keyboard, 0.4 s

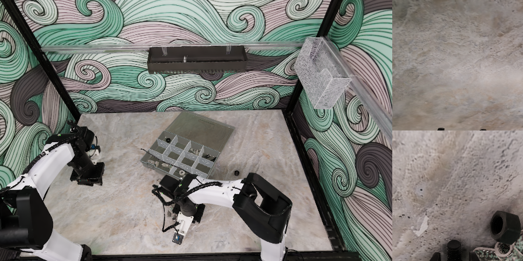R -39 860 301, -3 100 1, -94 -3 34, 25. L -385 764 395, 0 100 -2, 100 0 6, 31. Camera 881, -1 76 65, 100 2 0

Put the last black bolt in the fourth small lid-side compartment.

R> f1 s1 x25 L> x1
